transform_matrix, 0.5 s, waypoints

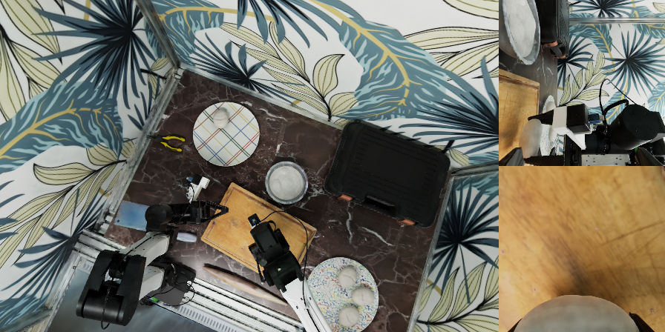R 239 38 60, 6 16 -99, 82 -58 -4, 67. L 279 203 152, 46 -89 0, 0 0 100, 83. Camera 331 141 909, 14 6 -99, 42 -91 0
right matrix: 0.575 0.816 0.061 0.239 0.801 -0.577 0.158 0.038 0.164 -0.042 -0.986 0.060; gripper: 0.067
left matrix: 0.887 0.004 0.463 0.279 0.463 -0.003 -0.887 0.203 -0.002 1.000 -0.004 0.152; gripper: 0.083

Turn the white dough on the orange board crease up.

right matrix: 0.407 0.889 0.208 0.258 0.677 -0.447 0.585 0.040 0.614 -0.097 -0.784 0.106; gripper: 0.056
left matrix: 0.887 0.001 0.463 0.279 0.463 -0.004 -0.887 0.203 0.001 1.000 -0.005 0.152; gripper: 0.084
